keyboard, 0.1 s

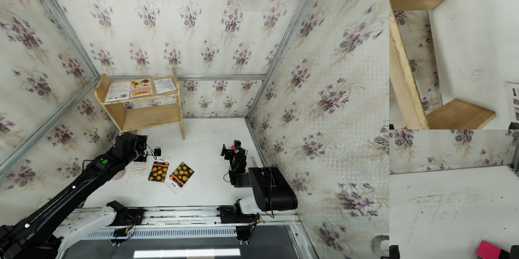R 248 682 428, 8 22 97, 100 3 -9, 90. L -264 565 364, 11 62 78, -9 79 -61, 89. Camera 796, 1 76 64, 100 -1 0

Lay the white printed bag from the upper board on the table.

L> d12 r20 w14 i2
